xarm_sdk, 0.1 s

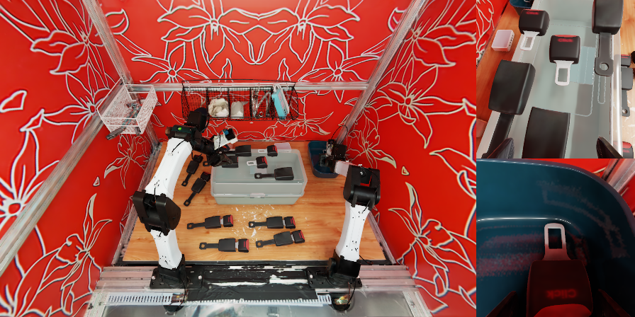R 594 -454 29, 73 -23 -64, -15 -97 17, 62. L 389 105 294, 19 -72 -67, -98 -18 -8, 69. Camera -129 66 887, 65 0 -76, 0 -100 0
right.set_servo_cartesian([593.6, -454.4, 29.4, 165.4, -48.3, 2.1])
right.set_gripper_position(535)
left.set_servo_cartesian([389.4, 105.2, 294.2, -173.3, -47.7, -84.5])
left.set_gripper_position(601)

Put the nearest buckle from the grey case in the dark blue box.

right.set_servo_cartesian([576.0, -446.6, 104.7, 164.6, -49.9, 3.7])
right.set_gripper_position(593)
left.set_servo_cartesian([396.7, 131.4, 285.0, -175.7, -49.5, -86.1])
left.set_gripper_position(611)
